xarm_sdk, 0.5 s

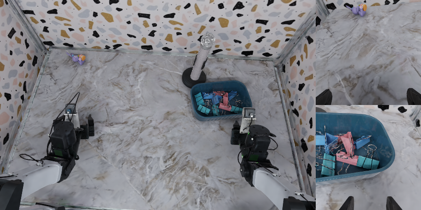R 369 -329 85, 85 -12 -51, -5 -99 16, 37. L 358 303 77, 88 16 -45, 12 -99 -11, 91. Camera 24 -8 873, 46 1 -89, 6 -100 2
right.set_servo_cartesian([369.0, -328.8, 85.0, 162.4, -57.4, 12.3])
right.set_gripper_position(349)
left.set_servo_cartesian([358.4, 303.5, 76.6, -165.8, -62.4, -5.8])
left.set_gripper_position(850)

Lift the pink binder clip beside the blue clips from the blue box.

right.set_servo_cartesian([445.0, -305.3, 91.8, 166.4, -30.3, 38.9])
right.set_gripper_position(347)
